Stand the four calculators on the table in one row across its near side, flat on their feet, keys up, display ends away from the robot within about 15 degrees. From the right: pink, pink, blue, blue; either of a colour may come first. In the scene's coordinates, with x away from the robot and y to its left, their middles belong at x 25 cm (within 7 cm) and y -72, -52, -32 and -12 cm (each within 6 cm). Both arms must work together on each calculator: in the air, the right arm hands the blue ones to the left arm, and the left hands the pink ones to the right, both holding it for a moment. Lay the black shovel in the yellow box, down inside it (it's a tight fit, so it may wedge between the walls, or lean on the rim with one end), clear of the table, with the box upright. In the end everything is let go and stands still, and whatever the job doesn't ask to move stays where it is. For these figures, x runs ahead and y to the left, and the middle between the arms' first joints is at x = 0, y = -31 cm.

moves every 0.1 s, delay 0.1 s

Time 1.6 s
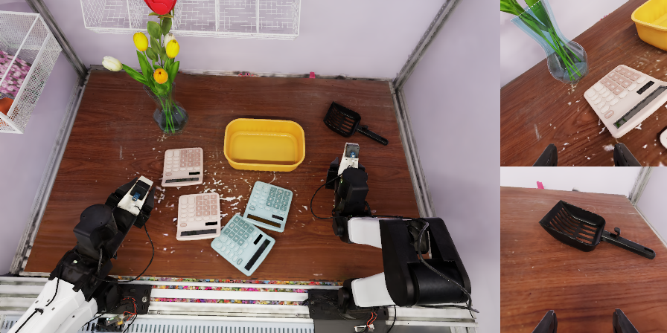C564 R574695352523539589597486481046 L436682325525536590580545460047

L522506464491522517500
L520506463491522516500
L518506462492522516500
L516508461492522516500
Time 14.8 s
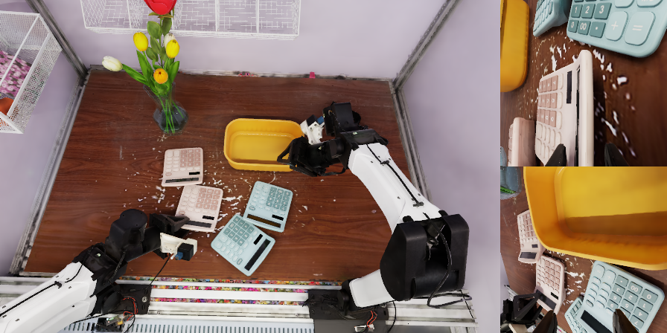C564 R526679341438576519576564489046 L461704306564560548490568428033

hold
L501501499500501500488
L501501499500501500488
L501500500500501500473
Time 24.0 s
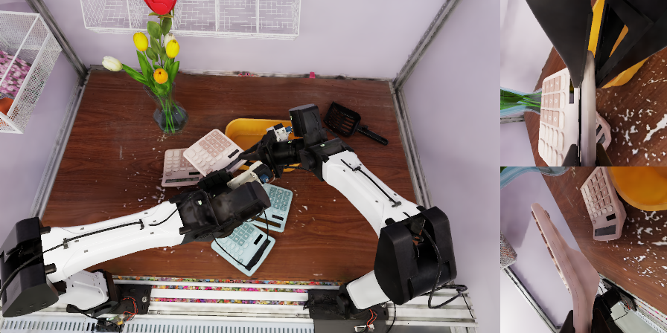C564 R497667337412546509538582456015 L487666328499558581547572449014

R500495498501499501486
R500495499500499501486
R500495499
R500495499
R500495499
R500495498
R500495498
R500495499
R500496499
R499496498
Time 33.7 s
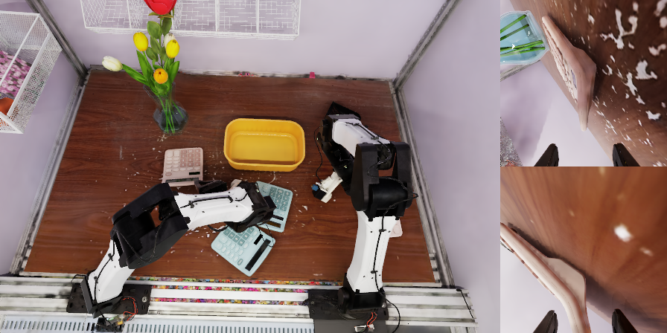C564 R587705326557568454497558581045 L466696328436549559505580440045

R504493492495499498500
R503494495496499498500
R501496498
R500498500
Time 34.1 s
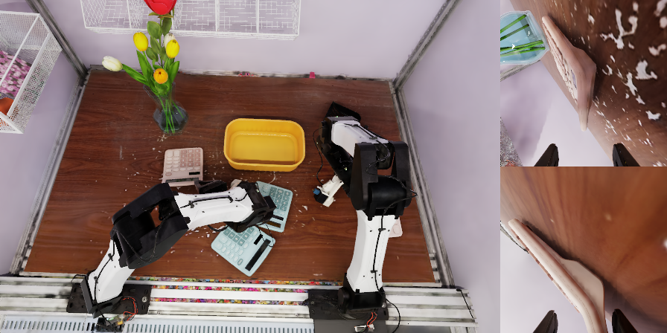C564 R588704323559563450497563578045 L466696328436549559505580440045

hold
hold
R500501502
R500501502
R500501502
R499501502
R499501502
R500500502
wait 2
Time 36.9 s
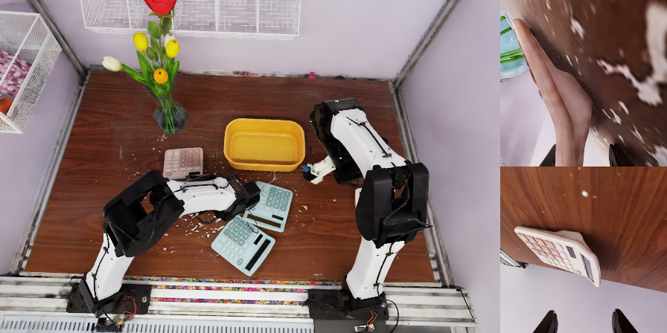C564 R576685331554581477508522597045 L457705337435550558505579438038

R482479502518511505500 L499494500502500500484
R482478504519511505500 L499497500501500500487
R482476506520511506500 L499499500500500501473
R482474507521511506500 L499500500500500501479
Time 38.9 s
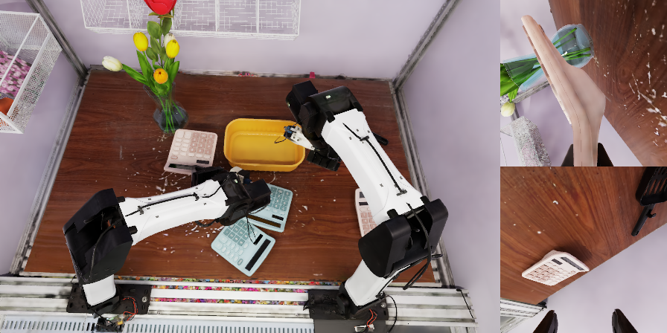C564 R558663337548587514543463582045 L467676334449544574491583445014

R490475509518507505500 L550482509506518505490
R491474509519507505500 L553484510506518504490
R491472509519507505500 L556486510506518505490
R491473509519507505500 L558490510506518506490
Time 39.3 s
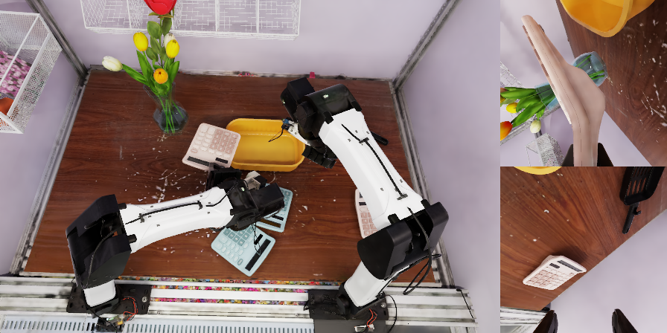C564 R555659338548585521548455575045 L480672335461541583478583449014

R491473509519508505500 L560492510506518506490
R491473509519508505500 L561493509506518506490
R493478507516506504500 L546491507506512503490
R493480507516506504500 L547489507506512502490
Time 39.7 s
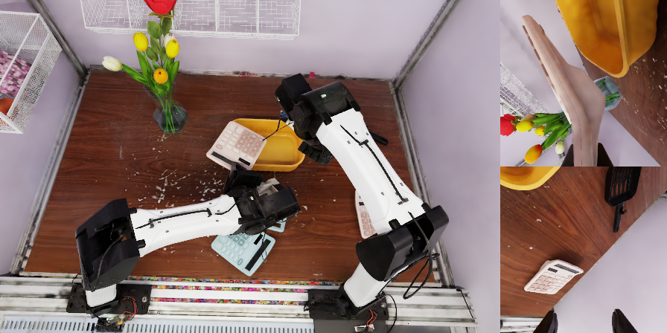C564 R553654340548583527553448567045 L494673336474538589463581454014

R492480506516506504500 L550489507506513502490
R489477507518506505500 L558489507506515502490
R491479507516505505500 L548491504506512501490
R490481507517506505500 L550491504505512500490
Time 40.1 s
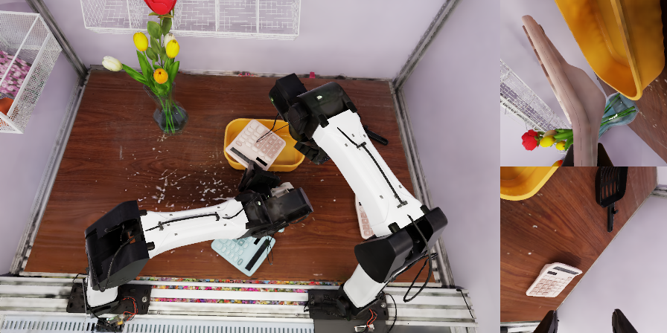C564 R551651340549581531555443561045 L505672337483536592453579461014

R489482506517506505500 L552491504505514500490
R486481506519507505500 L560491505505516500490
R483483506520507505500 L564495504504518500490
R483485507521508505500 L567497504504520500490
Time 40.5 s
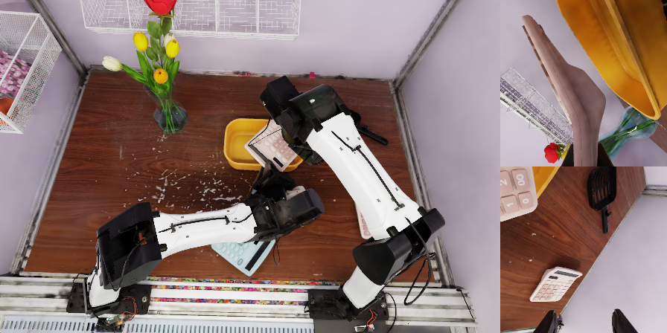C564 R547650340550578536558438553045 L516672338492533594444577469014

R483488507520508505500 L566498505504520499490
R482496509521509504500 L564501505504520499490
R481503511521511504500 L564504505505520498490
R483507511519510503500 L556502503505517497490
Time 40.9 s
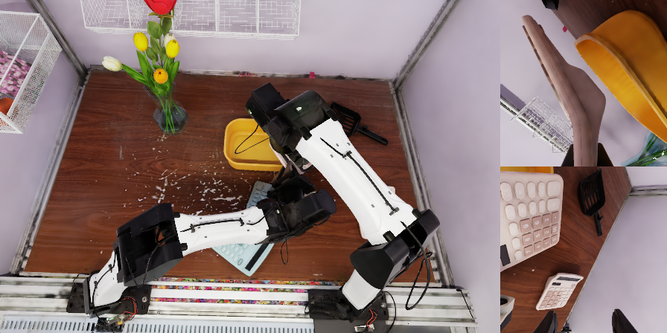C564 R543648340553573543560432542045 L530676340506533594434572479014

R482518514520511503500 L550501502505516496490
R483524515521511503500 L545498501505514495490
R484521514519509503500 L539493501504511493490
R485519514519508504500 L532489500504508491490
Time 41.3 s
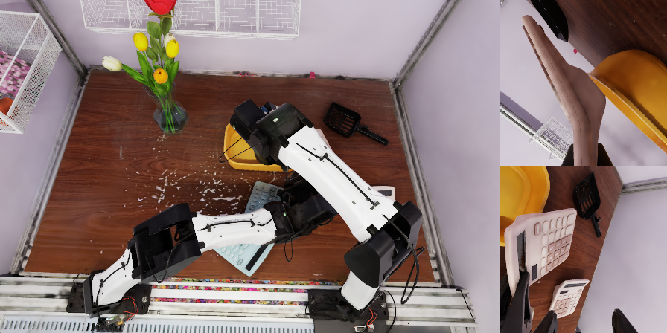C564 R539655341558567546561427530045 L539681341515532593428568488014

R488514514518507505500 L525487499504506491490
R490514512517506504500 L521487498503505490490
R490512511515505504500 L520488498503504491490
R490510510514504504500 L519488498503504491490
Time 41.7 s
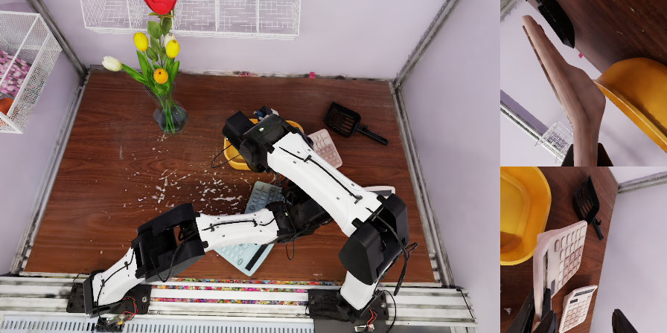C564 R537661342561562549562424519045 L542681341518532593428568491014

R491508509513503504500 L519488498503504491490
R492507508512503503500 L517489498503504491490
R493507508511503503500 L513491498502503493490
R493508507511503503500 L508494499501501495490
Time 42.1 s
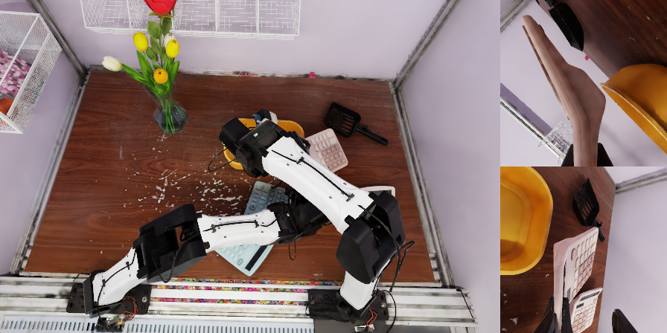C564 R535664343562560551563424513045 L545680340522530593430572493014

R494508507510502502500 L504496501501500497490
R494505506509501502500 L501498501
R494502507508501503500
R495500506508501503500 L498502501
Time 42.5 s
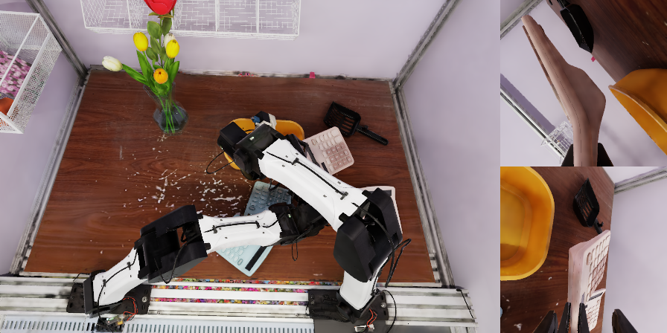C564 R535666343563558552563423510045 L547678340524528593433574495014

R495499506507501503500 L498502500
R495499506507500502500 L498502500
R495499506507500502500 L498502500
R496500505506500502500 L498503500
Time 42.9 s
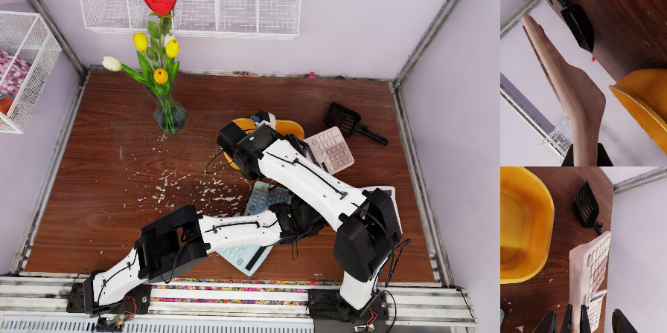C564 R535666344563557553564423508045 L547678340524528593433574495014

R497499503504500502500 L498503500
R499498502 L498502500
R500498501 L498502501
L498502500
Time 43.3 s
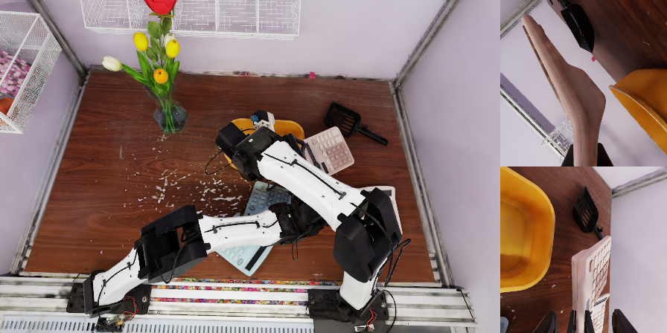C564 R534667345562556555565424505045 L547678340524528593433574495014

R501498499 L498502500
R501498499 L498502500
R501498499 L498502500
R501498499 L498502500
R501498499 L498502500
R501498499 L499502500
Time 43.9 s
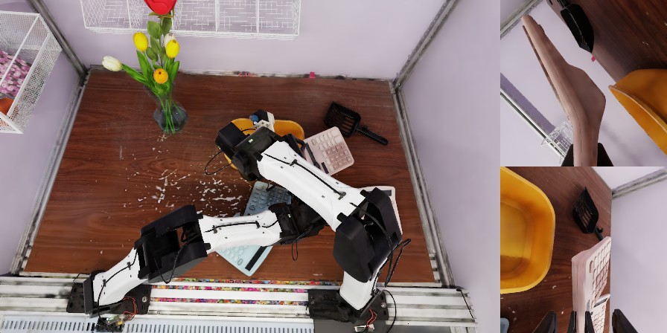C564 R534667345562556555565424504045 L547678340524528593433574495014

R501498499
R501498499
R501498499
R501498499
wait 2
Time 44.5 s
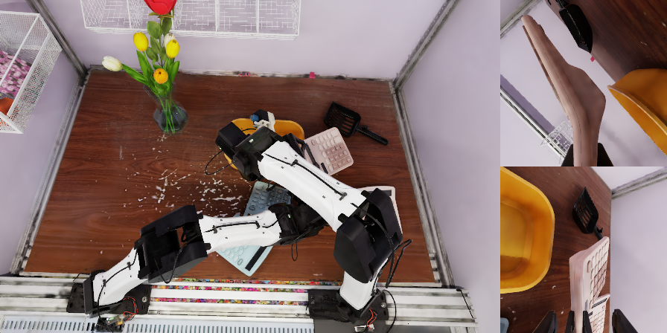C564 R534666345562556555565424504045 L547679340524528593433574495014

hold
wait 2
R504508504
R509515508500501502500
R507514508
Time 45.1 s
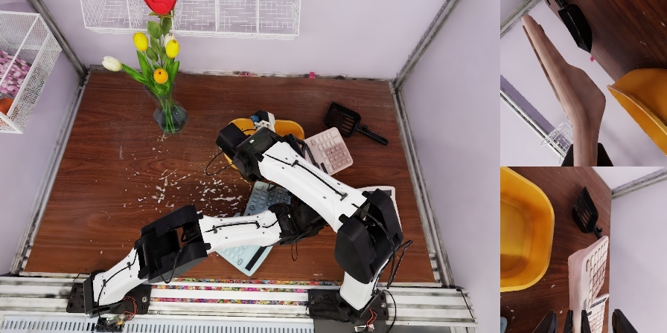C564 R534667345562556555564423505045 L546679340523528593433574495014

R507513512501501503500
R505510513502501504500
R505512513501500504500
R505511512501500504500
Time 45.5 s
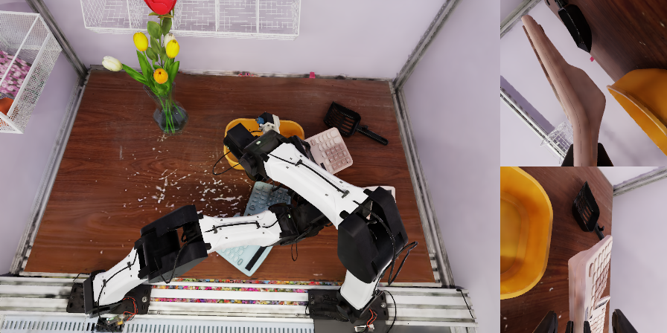C564 R538671347563556554563423505045 L546679340523528593433574495014

R502508510501500504500
R500507509502500505500
R500506509502500505500
R501508509501500504500
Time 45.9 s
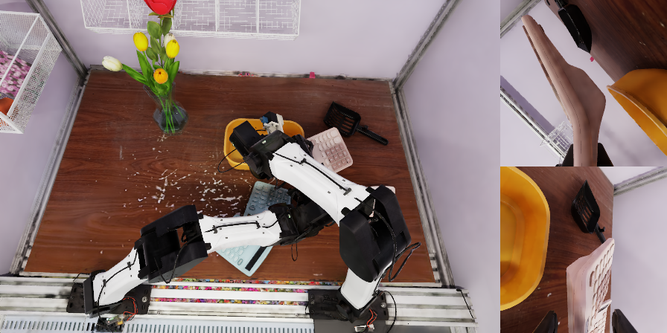C564 R540673349563556554564423505045 L546679340523528593433574495014

R502508509501500504500
R500507508501500504500
R499505506500500504500
R497503505501500504500
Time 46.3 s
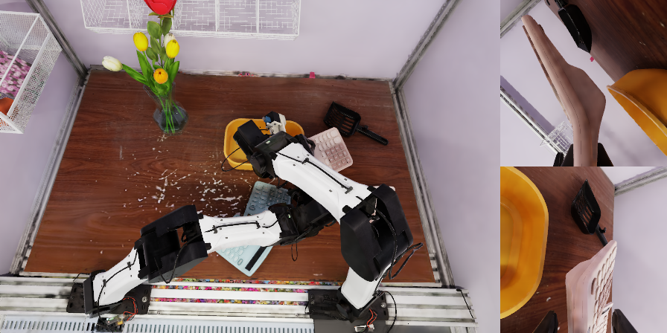C564 R542675350563556554564423505045 L546679340523528593433574495014

R497503504501500504500
R497503504501500504500
R497503503501500503500
R498502502
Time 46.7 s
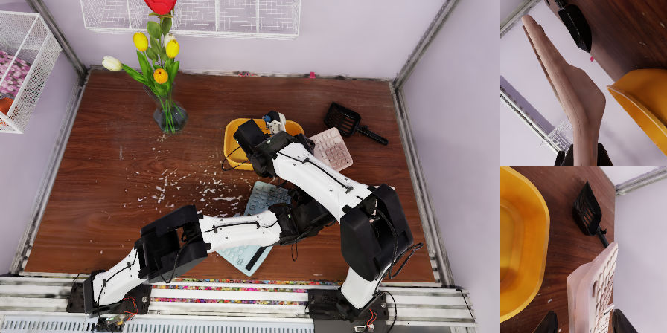C564 R542675351562556554565424504045 L546679340523528593433574495014

R499502501
R499502501500500501491
R500501501500500501491
R500500500500500500486
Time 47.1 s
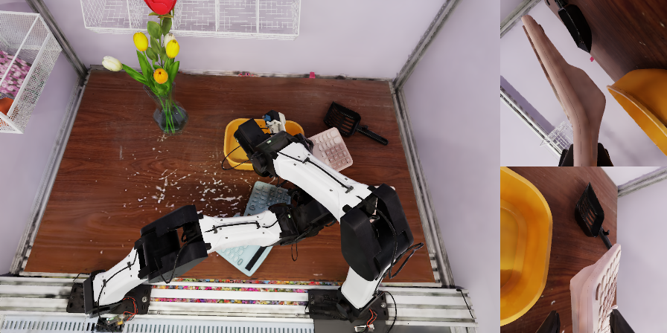C564 R541676351561557555566425504040 L546679340523528593433574495014

R500500500499500500490
R500500500500500500495
hold
hold
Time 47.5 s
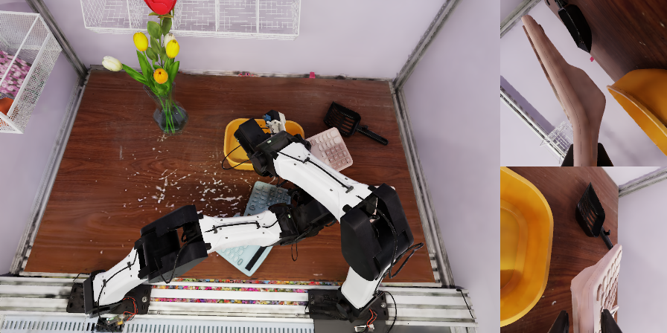C564 R541676351561557555566425504028 L546679340523528593433574495014

hold
R501500500500500500472
R501500500500500499472
R500500500499500500487
R500500500500500500487
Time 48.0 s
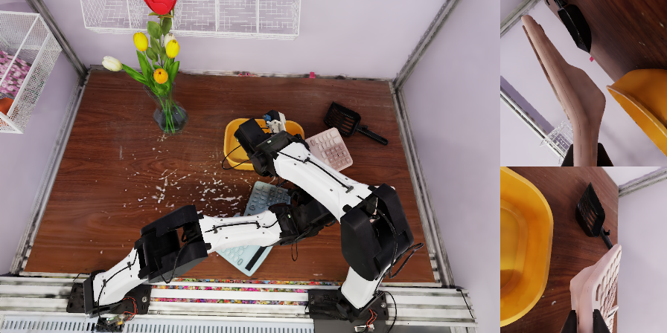C564 R541676351561557555566425504014 L546679340523528593433574494014

R500500500500500500487
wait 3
L500499500500500500532
L500499500500500500532
L500499500500500500525
L499502500
R501498500 L497501491
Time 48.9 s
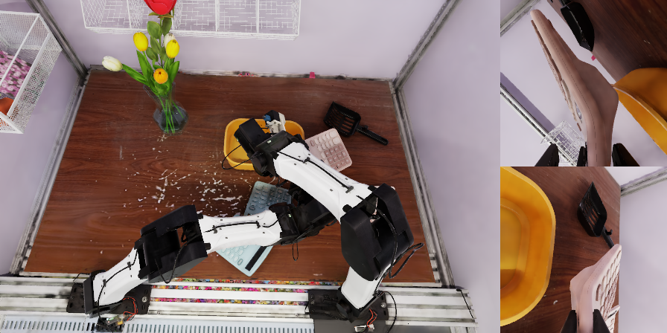C564 R541676351560558554567426505014 L547678340523527593434575495045

R501498500 L494499482498500501500
R507496500501503501490 L486497471497500500500
R512493500501507503490 L478493461495499500500
R514492500501507503490 L476487466496499499500
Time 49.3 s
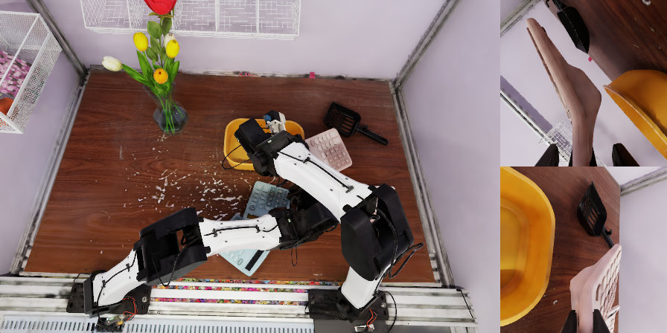C564 R542676351561558554567426504014 L545680336523529593433574493045

R516488498502510506490 L469483472494497496500
R517484498503513509490 L460488478493495496500
R519480499504514511490 L455496479491494498500
R521479497504516512490 L451499481490493499500
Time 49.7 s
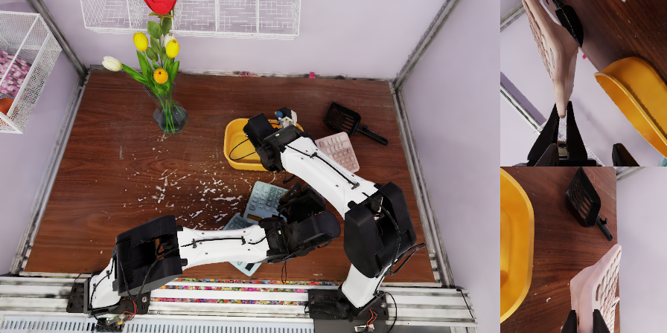C564 R548675351564561547570429496014 L537676327522533592436576488045

R521480494503516511490 L450501482489493499500
R520481493503516511490 L446502483488493499500
R512486494502511508490 L460503487491495500500
R513487493502511508490 L459503491490495499500
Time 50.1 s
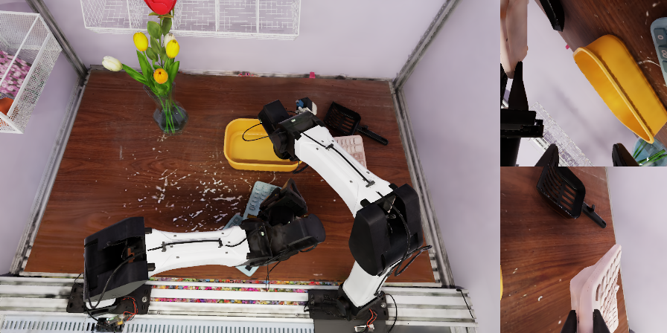C564 R555671350565565539574436482014 L524674324517540590440577477045

R514487492502512509490 L456506493488495499500
R517485492503515510490 L447507493486494500500
R514486494503512508490 L457504496489495500500
R512487492502512508490 L457503499489495500500
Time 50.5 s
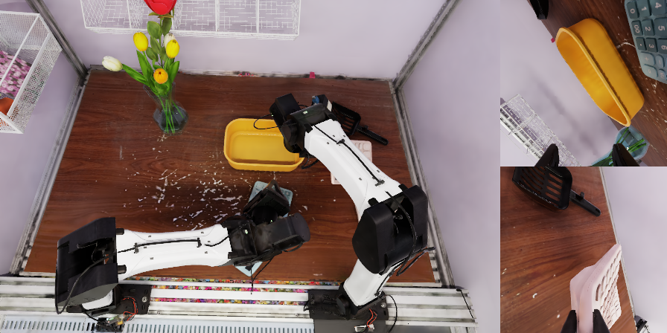C564 R560669348565569531576441472014 L513673322513547587444576467045

R512490491501512509490 L455506499487495500500
R514490490502514510490 L446507500485494501500
R512492492502511508490 L457505499488495501500
R510493490501512508490 L458504498488495500500
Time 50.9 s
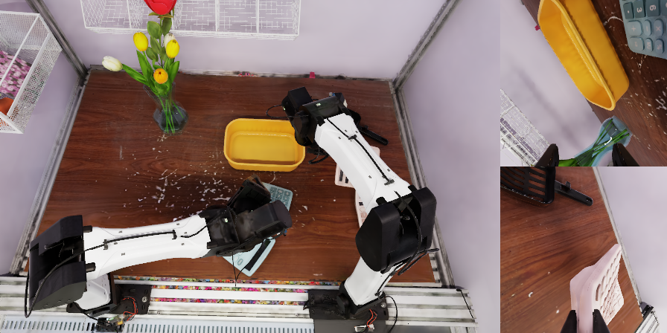C564 R565667346564573524575446462014 L502671325509554584449575457045

R509494489501513509490 L456507498486496500500
R510494488502515510490 L447508500484495501500
R508495490501512507490 L457506498487496501500
R506496489501512507490 L460506496487496501500
